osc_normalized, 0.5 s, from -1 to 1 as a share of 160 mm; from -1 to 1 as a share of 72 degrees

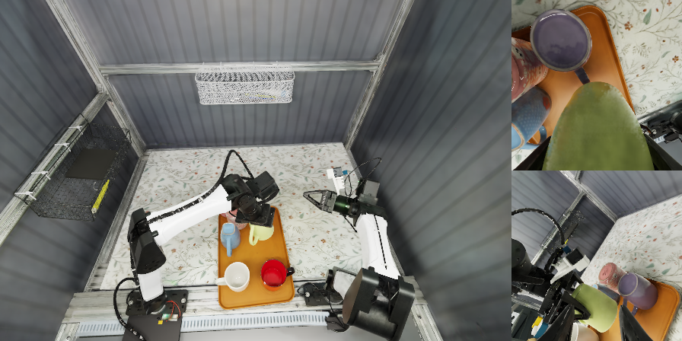R 257 -227 253, 46 88 -12, 52 -37 -77, 39. L 205 -57 177, 10 -24 -97, -28 -94 20, 76. Camera -142 -37 874, 64 -2 -77, -4 -100 -1

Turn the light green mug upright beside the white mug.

[0.021, 0.265, 0.006, -0.019, -0.114, 0.073, 0.15, 0.314, 0.106, 0.260, -0.348, 0.163, 0.214, 0.24]
